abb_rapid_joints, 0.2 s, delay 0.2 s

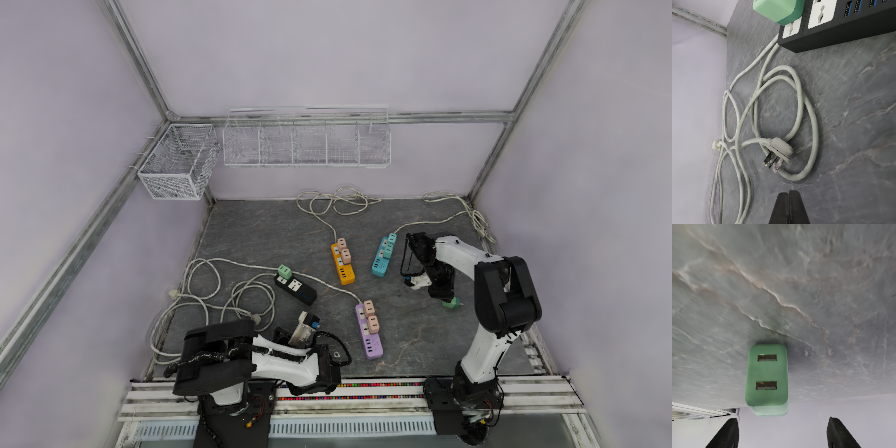R joints 12 105 68 -69 28 -55, 272 -324 62, -14 -50 -86, 95 -32 3, 51. L joints -84 94 38 -74 -56 -71, 151 203 85, 77 45 -45, -14 -57 -81, 0. Camera -109 41 884, 63 -1 -77, -2 -100 0
T_ROB_R: MoveAbsJ [12.4,105.1,68.5,-69.2,27.9,-55.3], vmax, fine, tool0;
T_ROB_R: g_MoveTo 51.3;
T_ROB_L: MoveAbsJ [-83.6,94.0,38.1,-74.1,-55.8,-71.3], vmax, fine, tool0;
T_ROB_L: g_MoveTo 0.0;

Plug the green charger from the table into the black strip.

T_ROB_R: MoveAbsJ [12.2,104.6,68.5,-70.9,29.9,-56.4], vmax, fine, tool0;
T_ROB_R: g_MoveTo 51.6;
